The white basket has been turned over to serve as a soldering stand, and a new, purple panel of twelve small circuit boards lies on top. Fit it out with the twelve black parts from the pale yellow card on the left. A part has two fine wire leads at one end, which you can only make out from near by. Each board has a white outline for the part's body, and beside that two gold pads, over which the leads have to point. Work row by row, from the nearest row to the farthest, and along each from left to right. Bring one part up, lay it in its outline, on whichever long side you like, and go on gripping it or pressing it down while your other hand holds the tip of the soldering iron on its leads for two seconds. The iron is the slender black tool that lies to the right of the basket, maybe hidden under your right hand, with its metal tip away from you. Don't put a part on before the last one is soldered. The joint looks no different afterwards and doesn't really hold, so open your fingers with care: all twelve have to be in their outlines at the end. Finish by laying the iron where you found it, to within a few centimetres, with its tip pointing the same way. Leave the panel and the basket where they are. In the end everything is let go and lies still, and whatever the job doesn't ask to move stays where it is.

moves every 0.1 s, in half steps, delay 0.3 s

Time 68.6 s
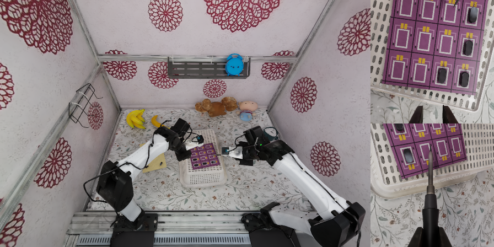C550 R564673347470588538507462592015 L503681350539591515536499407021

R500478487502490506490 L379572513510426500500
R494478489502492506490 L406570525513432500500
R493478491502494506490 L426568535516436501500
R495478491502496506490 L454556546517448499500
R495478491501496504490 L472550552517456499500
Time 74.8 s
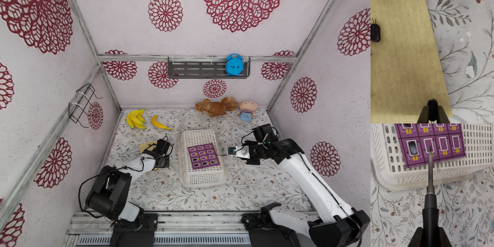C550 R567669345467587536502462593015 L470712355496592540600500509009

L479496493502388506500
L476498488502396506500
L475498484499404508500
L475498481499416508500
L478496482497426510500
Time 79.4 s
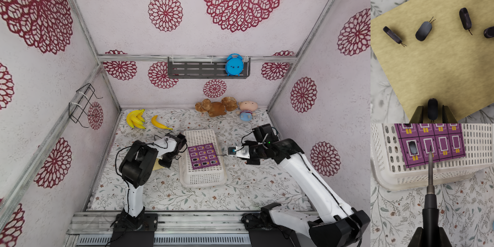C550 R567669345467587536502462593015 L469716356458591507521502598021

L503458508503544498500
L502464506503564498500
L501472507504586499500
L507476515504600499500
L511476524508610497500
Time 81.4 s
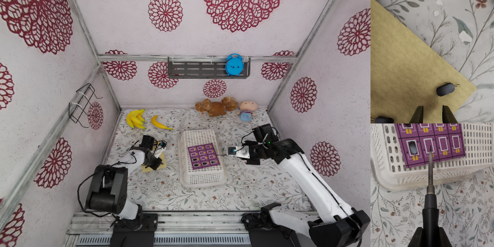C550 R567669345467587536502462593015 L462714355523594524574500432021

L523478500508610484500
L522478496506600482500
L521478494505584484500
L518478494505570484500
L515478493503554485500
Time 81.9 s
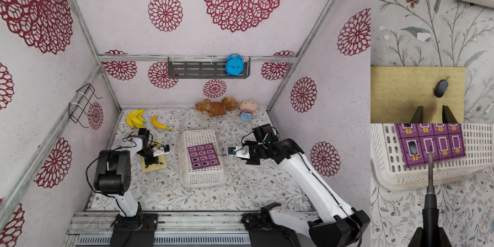C550 R567669345467587536502462593015 L462713358534594505521498402021

L515478496502540483500
L516480501502526483500
L517482502503514485500
L516482505503506485500
L518480506503502485500
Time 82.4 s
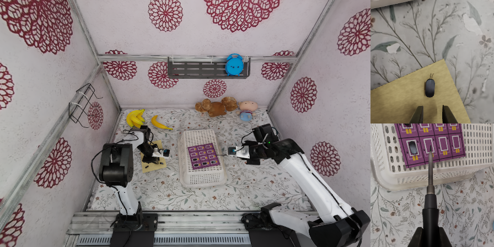C550 R567669345467587536502462593015 L463713357535593491484497401021

L518480506502502486500
L515482506503500488500
L511486507503500490500
L507492502501498494500
L504496502
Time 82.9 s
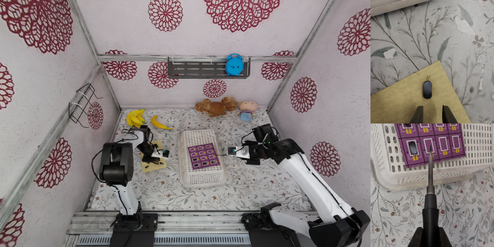C550 R567669345467587536502462593015 L464712357538592490479498402021

L501496502
hold
hold
hold
L503502500
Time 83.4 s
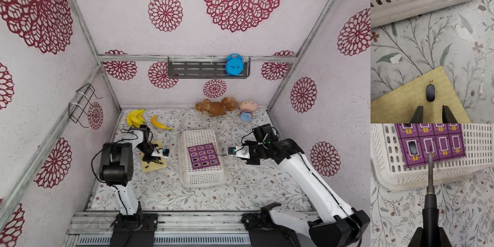C550 R567669345467587536502462593015 L465711357541591490479499402021

L506508501
L513516500501502502500
L516524501
L516532498
L514538495
L508536494
L505534494
L504528495
L504524492
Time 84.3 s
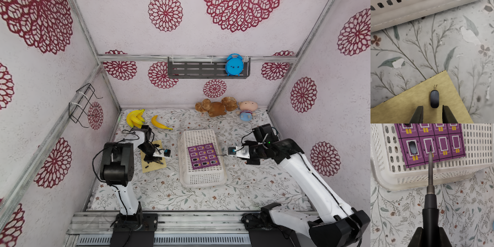C550 R567669345467587536502462593015 L467713358541591492478501402021

L504522492
L503522490
L504522489
L503518490
L502510496
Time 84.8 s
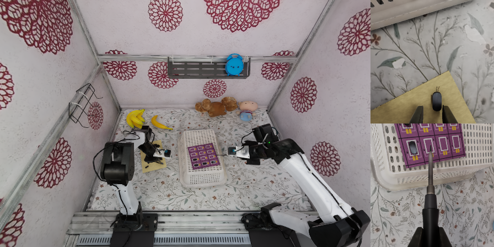C550 R567669345467587536502462593015 L467714358541591493479502402021

hold
hold
hold
hold
L499502498
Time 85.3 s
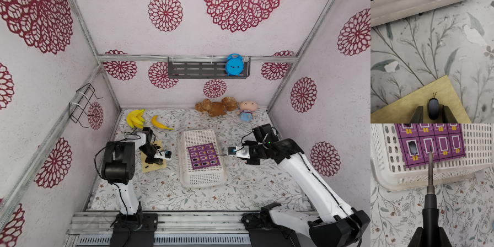C550 R567669345467587536502462593015 L467716357541591491479500402021

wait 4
L499502498500502500487
L499502498500502500487
L497500500500502500493
hold
hold
hold
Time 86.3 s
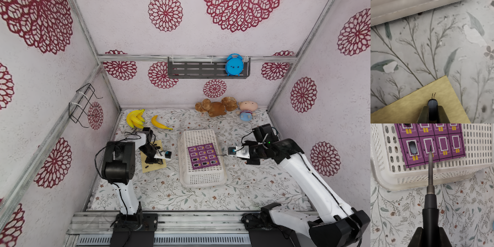C550 R567669345467587536502462593015 L467717357541591491479499402009

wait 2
L498488501
L498476501
L500448500500496500500
L504424505503492500500
L518390504504486499500
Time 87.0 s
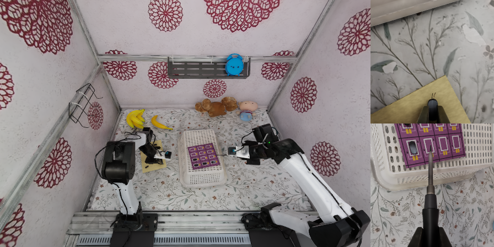C550 R567669345467587536502462593015 L467717357541591490478499403009

L534364501504478499500
R498502501 L566352494504472499500
R496504501 L592352484499468498500
R488510501 L617372475496464498500
R485514504 L632388474495460496500
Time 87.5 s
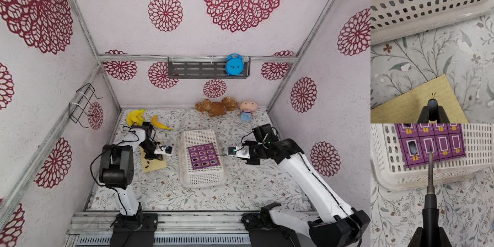C550 R567669345467587536502462593015 L471700358541591495483502401009

R478518504 L639420473496456498500
R475518507 L642440481498454497500
R476516508 L632462491502454496500
R477516510 L626474506506454495500
R483512511504504502490 L612492520508456494500
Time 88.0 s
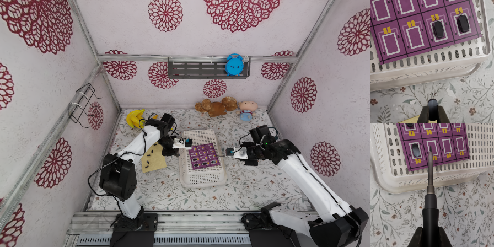C550 R565672345467588535501463593015 L499683350540592496495498400009

R485510509504504502490 L603504528508460494500
R489506509 L584510533509468493500
R489502509 L573508535511476491500
R493500508 L555500535511482489500
R495500506 L545496536511488489500
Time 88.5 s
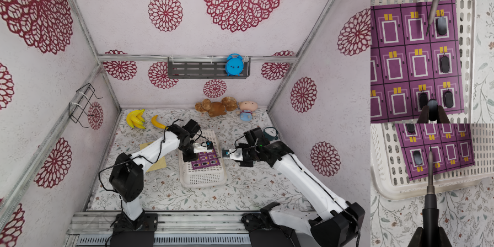C550 R562675345467587535502463593015 L518685346537593501510497401009

R496500505 L533486533511490489500
R498500504 L527480528511492489500
R497500502 L523480523511494491500
L522480521511494491500
L520480520511496491500
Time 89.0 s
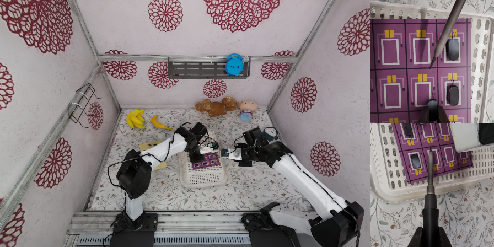C550 R561675346466587536503462593015 L524689348537593504517497401009

L520480520510496490500
L516480518508496491500
L513484513505498494500
L508488507
L502494503
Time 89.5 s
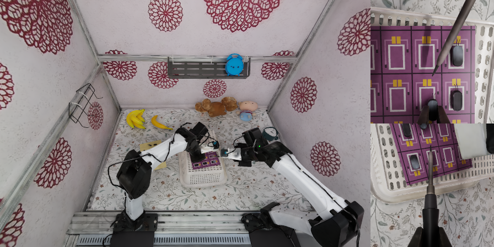C550 R561675346467587537503462592015 L525689350539592507518500402009

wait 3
R496504501 L499506498
R490506503 L498510501
R491506505 L498510501
R489506506 L497512500
R489506506 L497518500
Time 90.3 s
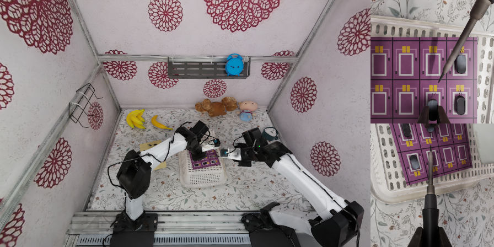C550 R560676346467587537503462592015 L527687351541591509519501402009

R491504505 L496518498
R494506505 L496522498
R494506505 L494524495
R495506504 L494526495
R497506502 L492526493
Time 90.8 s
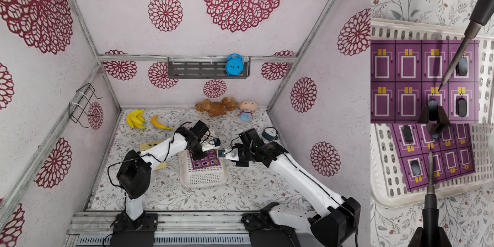C550 R558677346467587536503462593015 L527687352542590510519502402009

R500502503 L494522495
L494522495
R500498503 L494520495
L494520495
L494518495
